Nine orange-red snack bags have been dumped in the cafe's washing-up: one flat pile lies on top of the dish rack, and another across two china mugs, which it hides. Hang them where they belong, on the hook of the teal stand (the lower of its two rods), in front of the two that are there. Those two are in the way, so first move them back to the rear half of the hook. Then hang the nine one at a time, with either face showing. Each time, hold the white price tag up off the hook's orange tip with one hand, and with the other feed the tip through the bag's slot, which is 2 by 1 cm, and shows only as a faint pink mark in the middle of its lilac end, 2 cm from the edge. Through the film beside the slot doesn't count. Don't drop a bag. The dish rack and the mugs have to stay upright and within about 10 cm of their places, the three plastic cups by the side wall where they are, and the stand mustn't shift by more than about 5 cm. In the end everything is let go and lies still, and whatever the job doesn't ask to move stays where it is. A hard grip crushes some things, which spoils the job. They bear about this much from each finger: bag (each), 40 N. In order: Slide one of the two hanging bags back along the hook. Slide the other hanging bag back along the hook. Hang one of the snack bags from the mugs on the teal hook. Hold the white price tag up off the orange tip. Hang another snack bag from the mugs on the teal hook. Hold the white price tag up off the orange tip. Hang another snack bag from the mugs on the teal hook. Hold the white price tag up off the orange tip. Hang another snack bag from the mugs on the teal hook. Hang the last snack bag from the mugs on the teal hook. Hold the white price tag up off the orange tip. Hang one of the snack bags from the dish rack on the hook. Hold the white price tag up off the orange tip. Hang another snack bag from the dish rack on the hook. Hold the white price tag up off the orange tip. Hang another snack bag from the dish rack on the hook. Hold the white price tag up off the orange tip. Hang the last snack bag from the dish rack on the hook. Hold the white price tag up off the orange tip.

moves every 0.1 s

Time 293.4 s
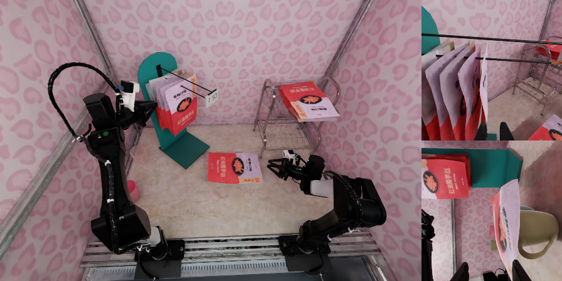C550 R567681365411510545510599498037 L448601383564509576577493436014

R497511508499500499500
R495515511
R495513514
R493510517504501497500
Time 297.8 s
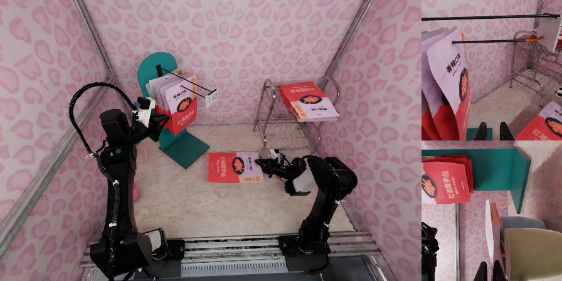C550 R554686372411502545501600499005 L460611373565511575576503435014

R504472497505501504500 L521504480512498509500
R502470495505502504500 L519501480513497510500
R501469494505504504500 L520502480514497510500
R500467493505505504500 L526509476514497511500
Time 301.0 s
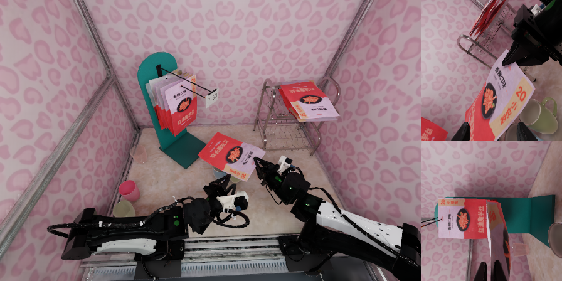C550 R544650353454502589505600500005 L518643323562504578548577458043

R501477499506500508500 L501495498502498498500
R500488499504499505500 L499495499502498498500
R499496500 L498494501501498497500
L498493501501498497500
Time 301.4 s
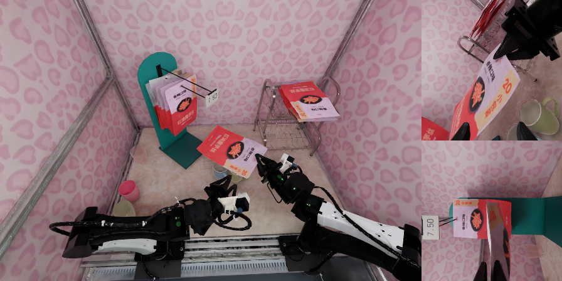C550 R544645352455496589499600504005 L519643323562503579548578460043

L498494500501499497500
R499503500 L498495500
R499505500 L498496500
R499505500 L499497500
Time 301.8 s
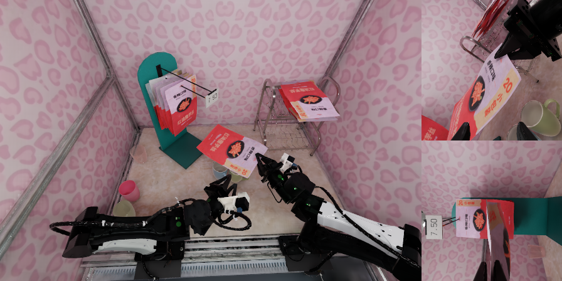C550 R544645352455494589498600505005 L519642323561501579549578461043

R499505500 L499497500
R499505500 L499498500
R499505500
R499505500499500499506
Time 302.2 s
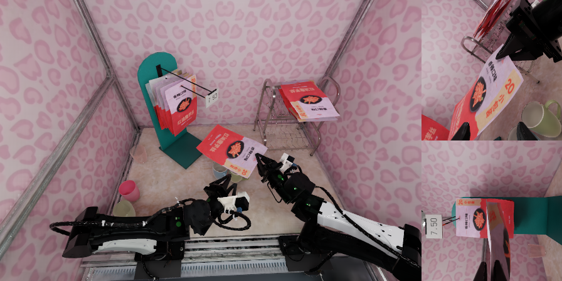C550 R544645352454494589498600505005 L518642323561501579550577461043

R499505500
R500505500
R501505501
R501505501
R500504501
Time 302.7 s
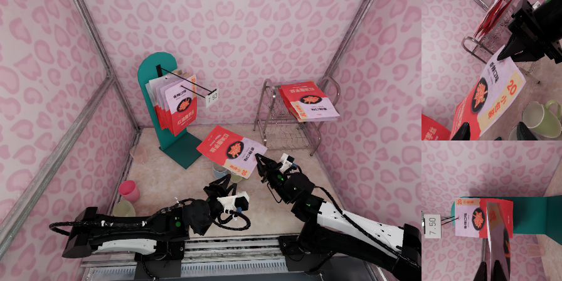C550 R544645352454495589499600505005 L518642323561500579550577461043

R500503501
hold
hold
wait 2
L504503505505500507500
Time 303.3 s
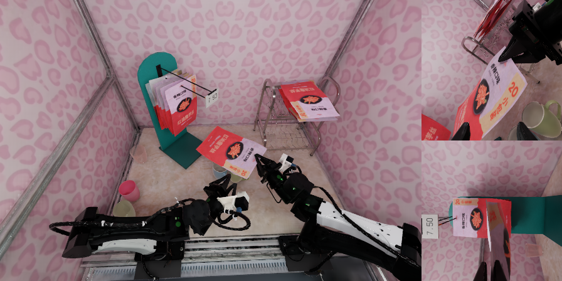C550 R543646352454496589499600504005 L518642323561500579550578461043

L508505511510501513500
L513508515514502518500
L516509518516503521500
L520506518516505520500
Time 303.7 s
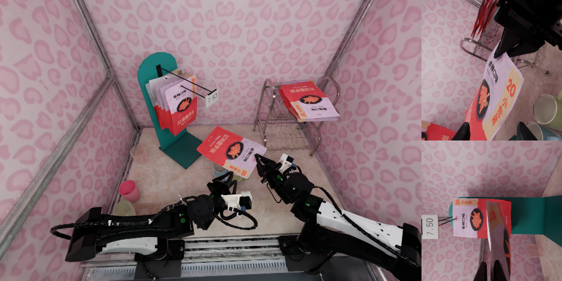C550 R543646353454496589499600504005 L521645328560502580535589471043

L523503520516505519500
L526498522515505515500
L527492521514505511500
L525483519512504506500
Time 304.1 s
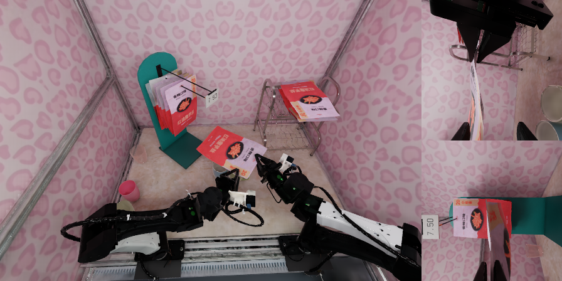C550 R544646353454496589499600505005 L527652335562507578514597480043

L518477511509504501500
L515477510508503499500
L513480510507502499500
L514483512506501500500
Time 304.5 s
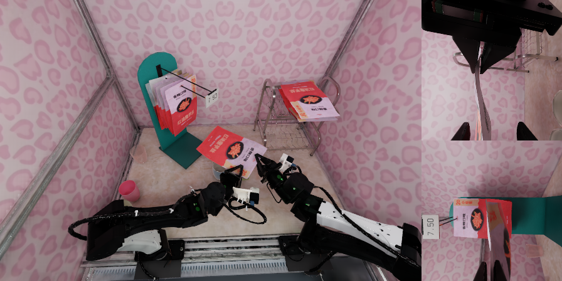C550 R544646353454495589499600505005 L530651338563505577509599486043

L513484511505501500500
L512483510505501499500
L511483510505501498500
L511484510505501498500
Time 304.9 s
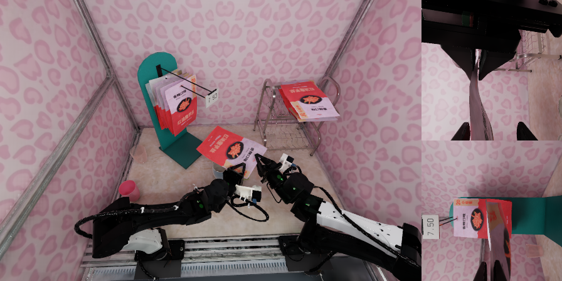C550 R544646353454495589499600505005 L533651341563505577505599489043

L510485510504501498500
L508483507503501497500
L507483505503501496500
L506484504502501496494
